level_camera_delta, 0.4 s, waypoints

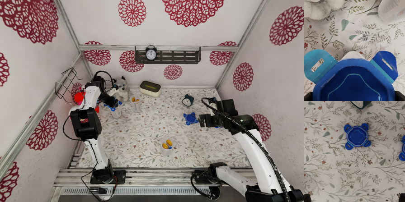R 320 617 379, -5 82 57, 100 0 9, 92. L -287 717 578, 19 94 28, 83 0 -55, 85. Camera 879, 0 77 64, 100 0 0

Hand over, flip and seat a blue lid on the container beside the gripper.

R500500500500500500501 L500510499500500500489
